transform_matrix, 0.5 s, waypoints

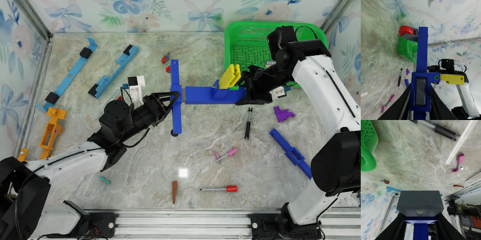R 360 -167 182, 4 53 -85, -99 -7 -9, 46. L 337 26 212, 62 -78 -10, -8 -19 98, 30. Camera -2 0 844, 39 1 -92, 0 -100 -1
right matrix: 0.110 -0.993 0.042 0.360 -0.845 -0.071 0.531 -0.167 -0.524 -0.094 -0.847 0.182; gripper: 0.046
left matrix: 0.782 -0.080 0.618 0.337 0.597 -0.192 -0.779 0.026 0.181 0.978 -0.102 0.212; gripper: 0.030

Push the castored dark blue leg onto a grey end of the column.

right matrix: 0.136 -0.990 0.032 0.361 -0.800 -0.091 0.593 -0.154 -0.584 -0.107 -0.805 0.185; gripper: 0.000
left matrix: 0.808 -0.080 0.583 0.334 0.565 -0.174 -0.807 0.013 0.166 0.981 -0.095 0.208; gripper: 0.000
